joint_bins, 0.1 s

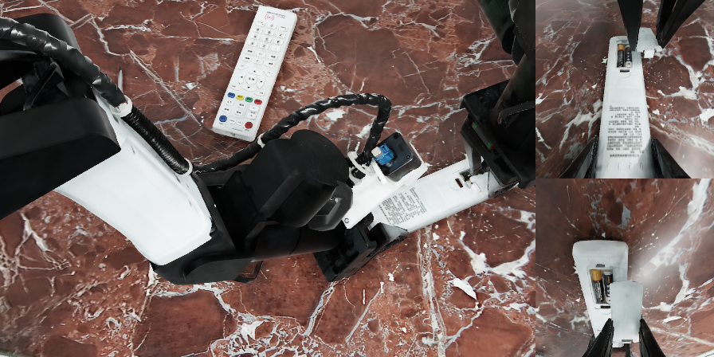R joints 25 107 76 -60 -5 79, 294 -151 58, -6 6 -100, -80 -60 1, 24. L joints -54 109 37 40 -1 1, 254 -54 19, 49 -67 -56, -81 -58 -1, 49. Camera -107 -4 700, 49 10 -87, 19 -98 0

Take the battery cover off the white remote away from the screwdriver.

126 123 119 132 132 126 57 128 128 128 128 128 128 18
